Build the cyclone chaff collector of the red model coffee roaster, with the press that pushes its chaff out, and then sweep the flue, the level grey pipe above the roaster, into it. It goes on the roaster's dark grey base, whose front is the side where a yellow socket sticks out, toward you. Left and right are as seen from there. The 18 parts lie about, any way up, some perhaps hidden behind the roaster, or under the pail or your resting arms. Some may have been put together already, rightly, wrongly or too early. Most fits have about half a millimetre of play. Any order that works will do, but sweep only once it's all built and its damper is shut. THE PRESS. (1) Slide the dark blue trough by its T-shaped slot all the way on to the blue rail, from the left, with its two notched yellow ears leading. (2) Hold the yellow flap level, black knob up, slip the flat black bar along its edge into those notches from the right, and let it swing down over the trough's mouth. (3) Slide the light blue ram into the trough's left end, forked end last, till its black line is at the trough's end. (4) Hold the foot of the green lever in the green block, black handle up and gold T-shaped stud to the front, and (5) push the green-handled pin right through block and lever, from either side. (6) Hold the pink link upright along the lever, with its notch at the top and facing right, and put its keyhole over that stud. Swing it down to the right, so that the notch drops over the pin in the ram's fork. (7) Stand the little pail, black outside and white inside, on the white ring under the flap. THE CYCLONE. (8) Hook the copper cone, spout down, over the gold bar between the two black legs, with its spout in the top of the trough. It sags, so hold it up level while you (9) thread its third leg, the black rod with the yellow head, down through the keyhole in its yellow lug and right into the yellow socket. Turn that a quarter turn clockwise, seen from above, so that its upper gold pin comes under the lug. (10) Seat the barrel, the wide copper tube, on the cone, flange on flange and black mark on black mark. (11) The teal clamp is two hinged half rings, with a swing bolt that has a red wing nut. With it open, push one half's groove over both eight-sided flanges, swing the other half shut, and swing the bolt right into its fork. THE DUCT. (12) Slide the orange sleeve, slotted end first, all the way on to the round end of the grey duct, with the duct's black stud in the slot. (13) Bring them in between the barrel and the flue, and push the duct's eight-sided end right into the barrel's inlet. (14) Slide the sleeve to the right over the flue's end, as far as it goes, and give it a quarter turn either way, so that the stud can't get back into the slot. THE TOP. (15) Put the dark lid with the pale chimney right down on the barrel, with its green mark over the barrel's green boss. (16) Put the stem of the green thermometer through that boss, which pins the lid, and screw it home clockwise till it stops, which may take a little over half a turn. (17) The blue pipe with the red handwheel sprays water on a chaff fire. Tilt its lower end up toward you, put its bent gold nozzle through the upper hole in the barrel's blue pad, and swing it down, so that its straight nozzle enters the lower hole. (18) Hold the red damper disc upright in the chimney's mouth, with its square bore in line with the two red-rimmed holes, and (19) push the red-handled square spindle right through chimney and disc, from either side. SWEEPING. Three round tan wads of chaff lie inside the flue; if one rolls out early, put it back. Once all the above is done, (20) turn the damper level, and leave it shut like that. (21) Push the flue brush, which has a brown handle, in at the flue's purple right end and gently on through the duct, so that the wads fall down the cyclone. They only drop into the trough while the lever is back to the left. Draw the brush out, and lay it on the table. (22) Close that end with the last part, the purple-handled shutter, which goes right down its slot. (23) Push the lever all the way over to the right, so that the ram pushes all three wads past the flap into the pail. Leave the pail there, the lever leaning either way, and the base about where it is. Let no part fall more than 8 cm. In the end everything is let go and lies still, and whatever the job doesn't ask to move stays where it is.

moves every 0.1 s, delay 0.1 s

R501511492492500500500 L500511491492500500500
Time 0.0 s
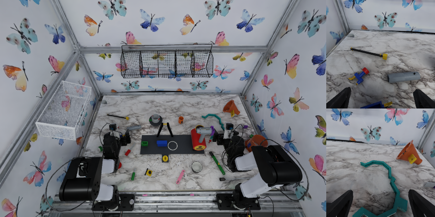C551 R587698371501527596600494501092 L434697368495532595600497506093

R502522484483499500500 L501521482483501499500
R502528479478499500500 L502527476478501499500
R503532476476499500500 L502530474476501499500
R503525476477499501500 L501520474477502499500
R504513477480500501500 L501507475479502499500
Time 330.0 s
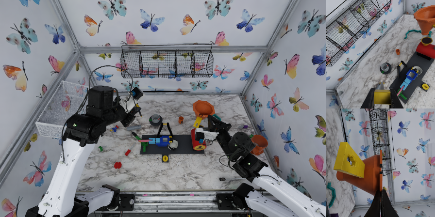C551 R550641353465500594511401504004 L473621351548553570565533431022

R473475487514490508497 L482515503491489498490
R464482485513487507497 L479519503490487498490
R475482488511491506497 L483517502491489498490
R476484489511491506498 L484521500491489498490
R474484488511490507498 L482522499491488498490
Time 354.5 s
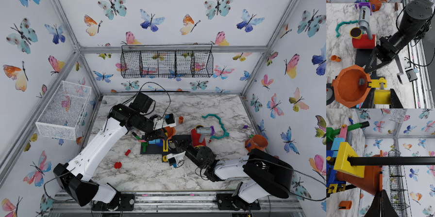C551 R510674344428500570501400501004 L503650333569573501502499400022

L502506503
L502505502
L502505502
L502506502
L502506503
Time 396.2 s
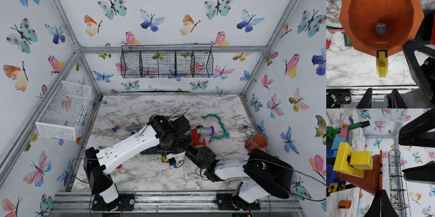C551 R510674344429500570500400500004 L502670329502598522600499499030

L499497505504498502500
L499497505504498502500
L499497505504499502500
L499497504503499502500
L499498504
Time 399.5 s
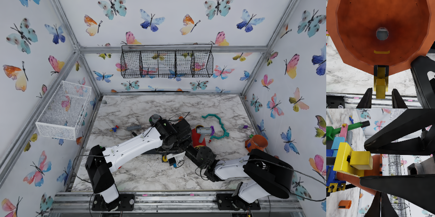C551 R510674344429500570500400500004 L502678332499597525600500504030

L499502501
hold
hold
hold
L500500499500500500476
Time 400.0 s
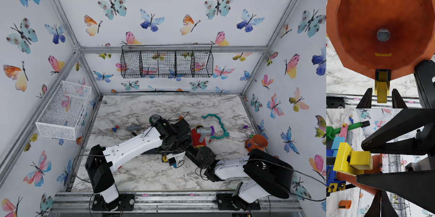C551 R510674344429500570500400500004 L502679333498597525600501504030

L500500499500500500476
L500500499500500500490
L500500499500500500495
L500500499500500500495
L500500500500500500495
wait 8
L503499500500507498490
L507499501501514497490
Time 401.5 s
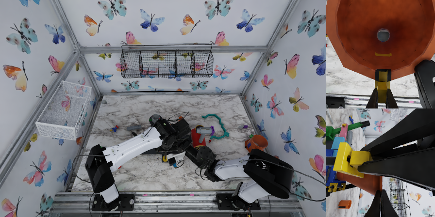C551 R510674344429500570500400500004 L502679333498597525600501503012

L508499501501515496490
L507499501500519496490
L507499501500522496490
L507499500500526496490
L507499499500528497490
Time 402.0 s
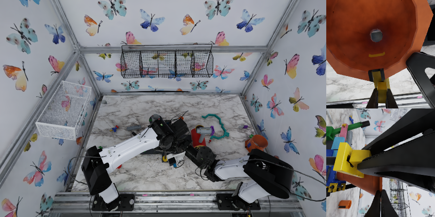C551 R510674344429500570500400501004 L502679333504597525598501483012

L506499499500528497490
L505499499500529497490
L505499499500529497490
L505499498500529498490
L504499497499529498490
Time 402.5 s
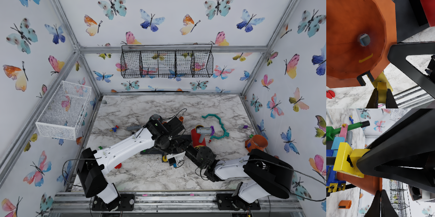C551 R510674344429500570500400501004 L502679333512597523587500451012

L503500497499530498490
L503500496499530498490
L502500495499530498490
L502500495498530499490
L501500494498530499490
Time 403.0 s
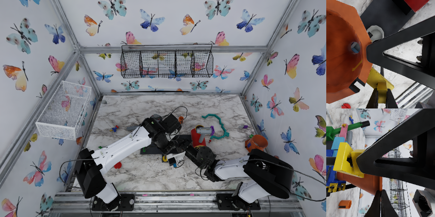C551 R510674344429500570500400501004 L502679333519597517566500425012

L501500494498530499490
L500500493498530499490
L500501493497530500490
L499501493497531500490
L499501493497531501490
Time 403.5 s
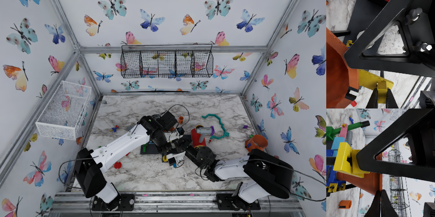C551 R510674344429500570500400501004 L502679333524597510538500407012

L498501492497531501490
L499500495498530501490
L499500498500529501490
L500500499500523501490
L499500499499515501490
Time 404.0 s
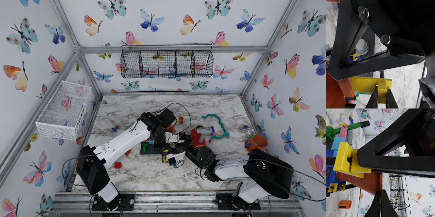C551 R510674344429500570500400501004 L502679333526597501503500400012

L499500499499509501490
L499500499499506501490
L499500499500504501490
L499500499500504501490
hold
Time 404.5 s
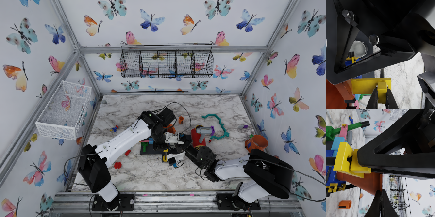C551 R510674344429500570500400501004 L502679333526596499497500400012

hold
L500500500500502500514
L501500500500502500509
L501500500500501500506
L503497501
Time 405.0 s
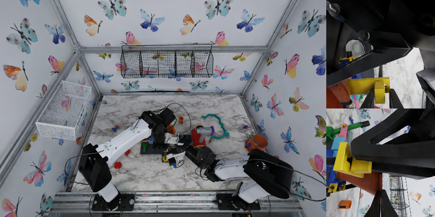C551 R510674344429500570500400501004 L501680332524597497493499400022

L503495501501497497500
L503495501501497497500
L503495501501497497500
L503495501501497497500
L503495501501498498500
L502496500
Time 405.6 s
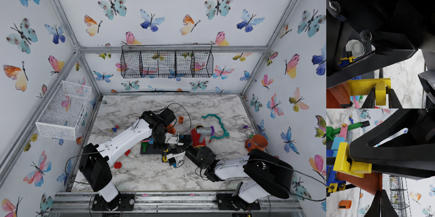C551 R510674344429500570500400501004 L502680332524597498494499400020

L501496500
L501496499
L501497499
hold
hold
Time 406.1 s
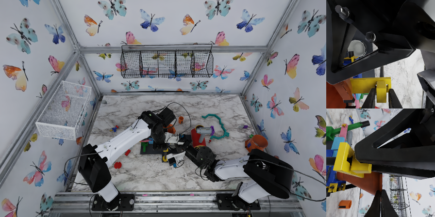C551 R510674344429500570500400501004 L502679333525597499495500400020

R500499500 L496494497498501501500
L493489495497501502500
L490487492496501503500
L488490491495501504500
L487496491494501504500
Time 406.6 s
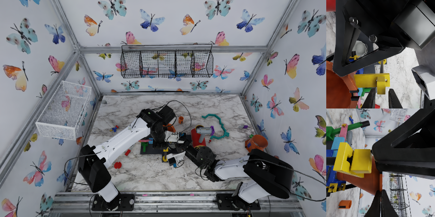C551 R510674344429500570500400501004 L502675332526597499495500400020

L491497495496501503500
L495498498498501501500
L498497501500501500500
L499497503501501500500
L500495505501501499500
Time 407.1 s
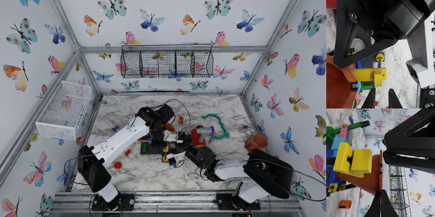C551 R510674344429500570500400501004 L500673331525597497495498400020

L499497504
L498499503
L498502501
L498502500
L498502500
L498503500
L498503500
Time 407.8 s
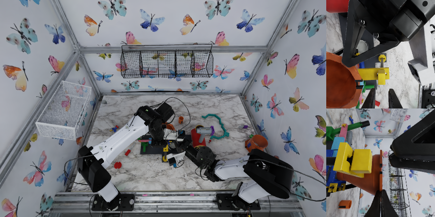C551 R510674344429500570500400501004 L501671333527596499495500400020

L498503500
L499503499
L500502500
L500502500
L500502500
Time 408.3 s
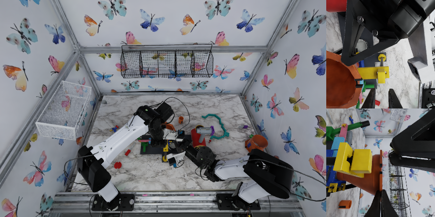C551 R510674344429500570500400501004 L500671333526596498494500400020

L500503500
L500503500
L500502500
hold
hold
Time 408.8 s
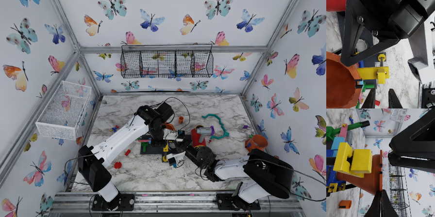C551 R510674344429500570500400501004 L500672333526597498494499400020

hold
R500499500500499501514
R500499500500499501510
R499498501500499501507
R498494502
R498494502
R498494501
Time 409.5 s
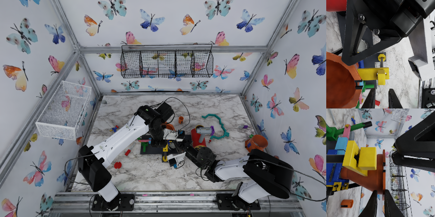C551 R511676344428502570499400502014 L500672333526597498494499400020

R498494501
R498494502
R498494502
R499495502
R500497502
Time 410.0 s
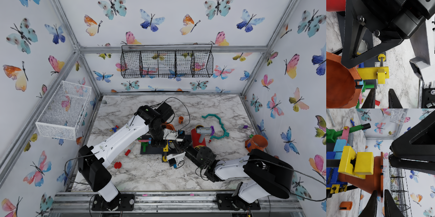C551 R510675344427501569500400501014 L500672333526597498494499400020

R501499501
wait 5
R509501494500501500506
R517502487499502499506
R520506484
R517514485497501496500
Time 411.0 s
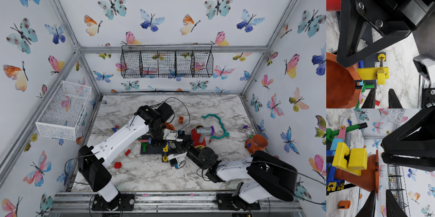C551 R514671342428497570503400499019 L500672333526597498494499400020

R513522491493502493500 L487499503503492499500
R511525494490503491500 L474497507505483498500
R516521497488506491500 L461494506506476498500
R520521498486508491500 L457486506508473497500
R516522498487506491500 L470486505507480497500
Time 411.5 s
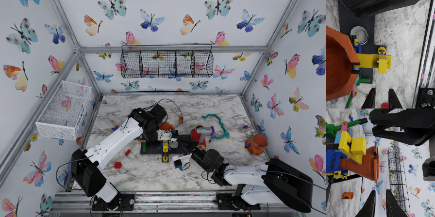C551 R518672341431502573501400504019 L492674333525597501509499400020

R520516499486508493500 L470490504506480498500
R524509500485510495500 L467494503505478498500
R528493501486512500500 L459495502505474498500
R528483502487513503500 L458492502506473497500
R520497503488510500500 L473491504506481498500
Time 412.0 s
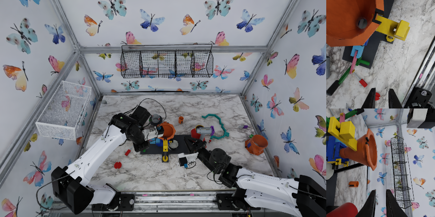C551 R527666340439508578505401515019 L477673332525596511537501407020

R521502504487510499500 L474494505506481498500
R523503503486510499500 L471496506505479498500
R530493503485512501500 L463496506506474498500
R533485502485514503500 L463493507508473498500
R535488501483515504500 L467493508508475498500
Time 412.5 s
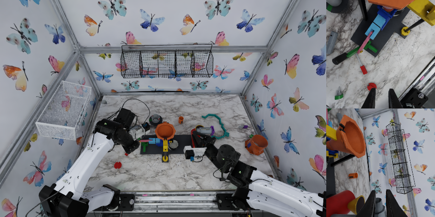C551 R536656341448512585516404524019 L465672332523595521562502421020

R536494500481515503500 L469495510508476498500
R531503500482513501500 L476495510507481498500
R532500500482513503500 L477495511508481499500
R532497500482513506500 L476494512508480499500
R527498500485511505500 L478494511508482499500
